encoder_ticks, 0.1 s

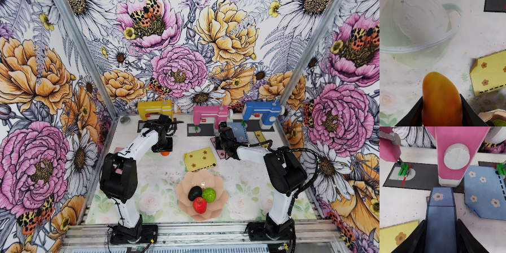R joints 25 109 63 2 17 14, 460 -131 83, 75 5 -66, 8 -100 2, 49. L joints -18 104 83 -56 -1 -19, 372 187 119, 23 -5 -97, 0 -100 6, 50. Camera -136 68 912, 64 -2 -76, -2 -100 0
2336,3286,2760,2074,2240,2206,49,1846,3226,2997,1415,2032,1835,50

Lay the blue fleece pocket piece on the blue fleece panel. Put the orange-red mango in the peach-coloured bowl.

2275,3239,2692,2114,2193,2164,43,1776,3190,2970,1382,2029,1787,45
